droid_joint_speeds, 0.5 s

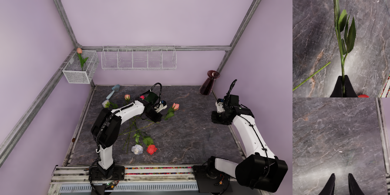R joints -12 66 58 -58 0 -3, 260 -362 173, 40 -8 -91, -18 -98 1, 24. L joints -39 105 79 -39 23 6, 297 -15 116, 4 -54 -84, -77 -55 31, 4. Camera -154 86 866, 66 -2 -75, -1 -100 1

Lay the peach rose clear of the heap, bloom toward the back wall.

[0.00, 0.00, 0.00, 0.00, 0.00, 0.00, 0.74, -0.26, 0.27, 0.30, 0.22, -0.41, -0.91, 1.00]
